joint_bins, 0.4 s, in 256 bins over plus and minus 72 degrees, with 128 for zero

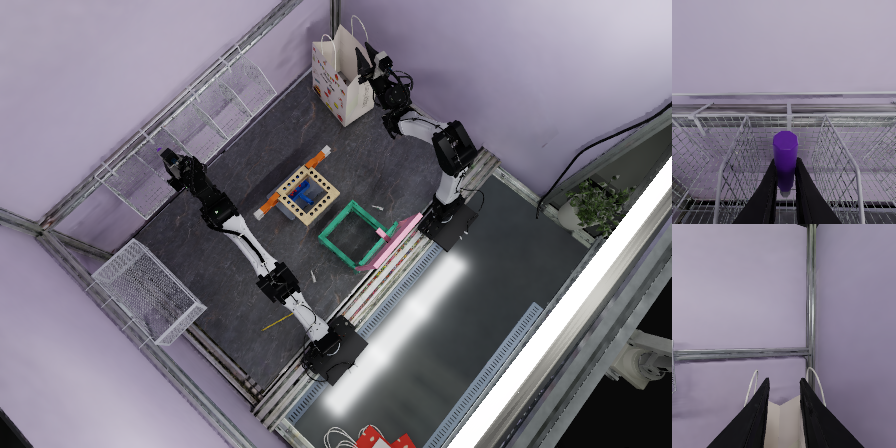R joints -10 100 61 66 3 -2, 501 -407 381, 86 -22 45, -25 -97 0, 30. L joints -9 135 139 -7 -9 0, 683 229 369, 100 1 -6, 1 -100 0, 16. Camera -11 290 1498, 18 -20 -96, -74 -67 0

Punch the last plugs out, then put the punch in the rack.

128 128 128 128 128 128 85 128 127 122 132 128 128 0
